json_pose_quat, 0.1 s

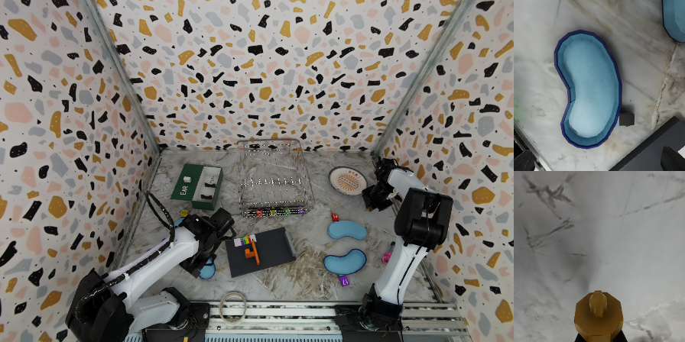R 390 -425 44, 2 -8 -100, -90 -43 1, 13. L 158 242 104, 12 21 -97, 88 -48 0, 91. Camera -110 67 870, 64 -1 -77, 1 -100 2
{"right": {"position": [0.390, -0.425, 0.044], "rotation": [0.026, 0.844, -0.535, 0.031], "gripper": 0.013}, "left": {"position": [0.158, 0.242, 0.104], "rotation": [0.062, -0.852, -0.509, -0.108], "gripper": 0.091}}

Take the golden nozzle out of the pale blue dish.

{"right": {"position": [0.392, -0.425, 0.041], "rotation": [0.025, 0.846, -0.531, 0.033], "gripper": 0.000}, "left": {"position": [0.162, 0.244, 0.097], "rotation": [0.057, -0.852, -0.508, -0.112], "gripper": 0.092}}
